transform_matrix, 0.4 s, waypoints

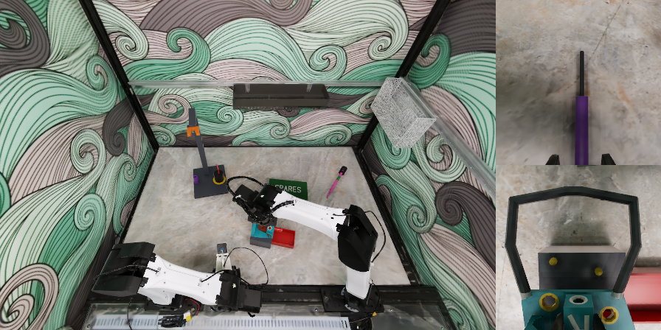R 256 -6 109, 31 -8 -95, -22 -98 1, 18. L 83 133 63, 61 9 -79, 13 -99 -1, 31. Camera -123 49 879, 64 1 -77, 0 -100 0
right matrix: 0.925 -0.216 0.314 0.256 -0.202 -0.976 -0.078 -0.006 0.323 0.009 -0.946 0.109; gripper: 0.018
left matrix: 0.783 0.133 0.607 0.083 0.099 -0.991 0.090 0.133 0.614 -0.011 -0.790 0.063; gripper: 0.031

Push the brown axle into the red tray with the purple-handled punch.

right matrix: 0.923 -0.217 0.317 0.277 -0.205 -0.976 -0.072 -0.008 0.325 0.002 -0.946 0.094; gripper: 0.005
left matrix: 0.782 0.117 0.612 0.096 0.098 -0.993 0.064 0.133 0.615 0.010 -0.789 0.037; gripper: 0.030
